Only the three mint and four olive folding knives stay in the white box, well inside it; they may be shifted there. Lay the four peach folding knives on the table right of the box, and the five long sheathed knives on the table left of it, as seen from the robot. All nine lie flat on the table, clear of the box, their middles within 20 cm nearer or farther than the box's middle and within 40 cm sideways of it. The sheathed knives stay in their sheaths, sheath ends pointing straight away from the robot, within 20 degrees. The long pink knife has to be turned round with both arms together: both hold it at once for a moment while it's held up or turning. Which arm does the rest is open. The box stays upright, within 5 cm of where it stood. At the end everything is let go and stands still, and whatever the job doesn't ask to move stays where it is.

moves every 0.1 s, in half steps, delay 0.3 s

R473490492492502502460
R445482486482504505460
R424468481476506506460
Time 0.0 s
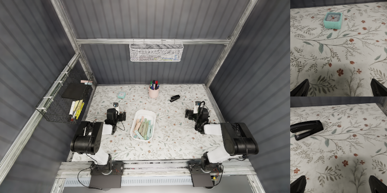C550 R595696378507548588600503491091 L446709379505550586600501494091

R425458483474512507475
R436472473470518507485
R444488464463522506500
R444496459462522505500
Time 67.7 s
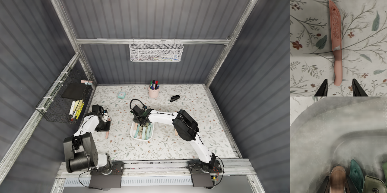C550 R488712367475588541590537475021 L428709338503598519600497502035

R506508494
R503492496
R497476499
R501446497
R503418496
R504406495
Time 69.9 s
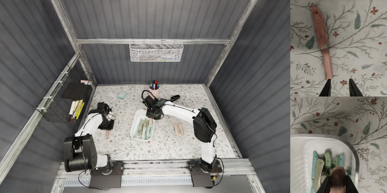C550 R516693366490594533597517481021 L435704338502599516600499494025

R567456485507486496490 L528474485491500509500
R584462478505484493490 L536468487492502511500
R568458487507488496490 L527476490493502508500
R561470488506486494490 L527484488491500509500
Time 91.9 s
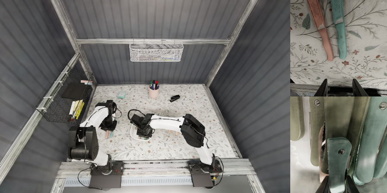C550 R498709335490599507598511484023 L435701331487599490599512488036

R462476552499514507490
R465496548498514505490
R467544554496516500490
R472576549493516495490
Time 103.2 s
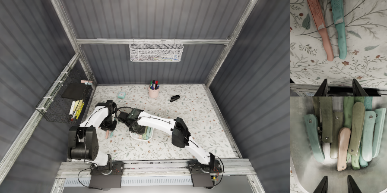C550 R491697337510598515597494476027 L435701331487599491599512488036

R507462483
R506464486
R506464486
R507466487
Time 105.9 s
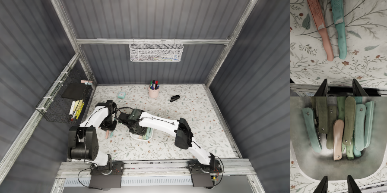C550 R492692333510598515596495474027 L435701331487599491599512488036

R507528505490500510500
R514556509481500519500
R514550506481500519500
R494504514490500524500
R472464515501498527500
R474476507504496520500
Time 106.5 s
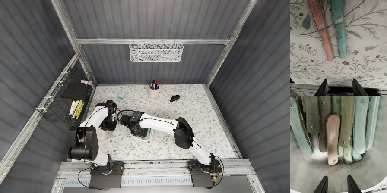C550 R496702332512599508596491474027 L435701331487599491599512488036

R485498501503496514500
R491514500501496511500
R495510498502496508500
R490506503503498510500
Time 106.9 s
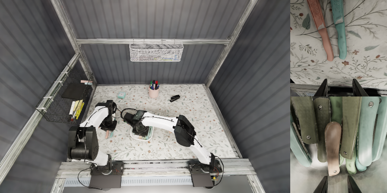C550 R495705335505600505596497473027 L435701331487599491599512488036

R492506502502498508500
R495508503501498506500
R496508502501498506500
R498504501
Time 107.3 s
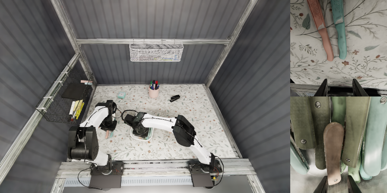C550 R495710335503600505596498473027 L435701331487599491599512488036

R500506500
R498506501
R498510501
R500512500
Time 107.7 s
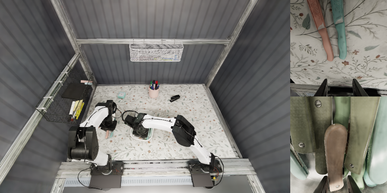C550 R494712335502600506596500473027 L435701331487599491599512488036

R502510499
R504508498
R505508497
R507508496
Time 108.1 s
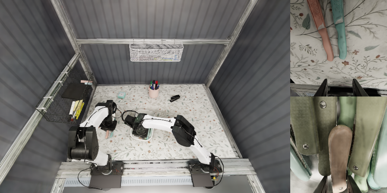C550 R493712336500600507596502473027 L435701331487599491599512488036

R505508497
R505508497
R505506497
R504506495
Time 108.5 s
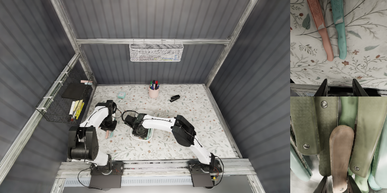C550 R493712336500600507596502473027 L435701331487599491599512488036

R504506495
R504506495
R504506495
R504506495
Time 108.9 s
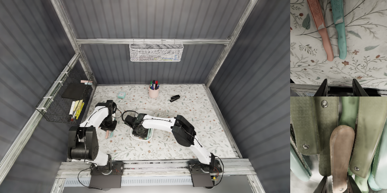C550 R493713336500600507597502474027 L435701331487599491599512488036

R505506497
R505506497
R504504498
R503504496
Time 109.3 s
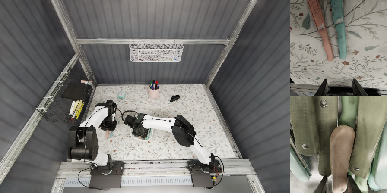C550 R493713336500600507597502474027 L435701331487599491599512488036

R503504496
hold
hold
hold
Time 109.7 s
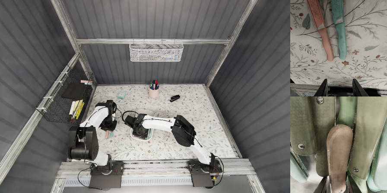C550 R494713335500600506597501474027 L435701331487599491599512488036

R498498501500500500472
R498498501500500500472
R496498502500500500478
R495498503501500502478
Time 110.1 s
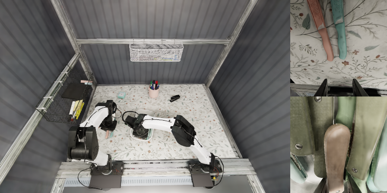C550 R494714335501600505597501474025 L435701331487599491599512488036

R495498503501500502478
R491482505
R488466507
R491438505
R500412500
R512420496
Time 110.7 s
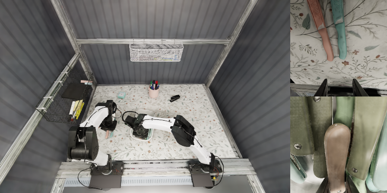C550 R493713335501600505597501474023 L435701331487599491599512488036

R522412495
R534402496
R532390496500498500490
R552396508501494502490
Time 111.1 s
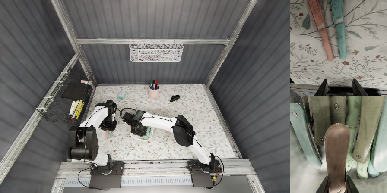C550 R491706336500600506597502474023 L435701331487599491599512488036

R575408517502490504490
R594424523503488501490
R603446522503486501490 L506494506508506498509
R598462522503484501490 L513488511514514497509
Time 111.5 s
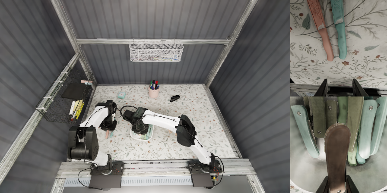C550 R495697336502600505597499476023 L435701331487599491599512488036

R594472523504480503490 L518482517521520498505
R558470519506484506490 L516488512517518498500
R557470522506484508490 L515492510517520498500
R561472522506482508490 L514492513519520497500
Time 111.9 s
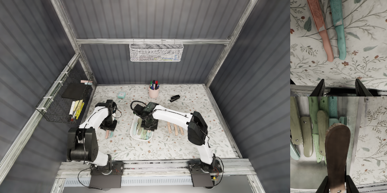C550 R511693340504600503598496480023 L436700332488599495598512486044

R582474522506482506490 L518488517521524498500
R560470520506486506490 L516490517517520498500
R554484521506484506490 L517490518519520497500
R552504517507482505490 L517492518520522499500
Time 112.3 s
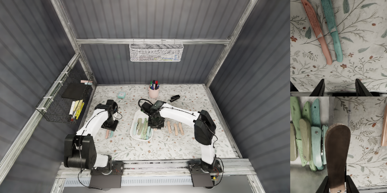C550 R521694343505600503599496487023 L438697334489599505597512478044

R567520514505480504490 L520488521523526497500
R554536516507484505490 L522482524528528497500
R529544521509486509490 L523482526528528497500
R508556516511488508490 L524484528528528497500
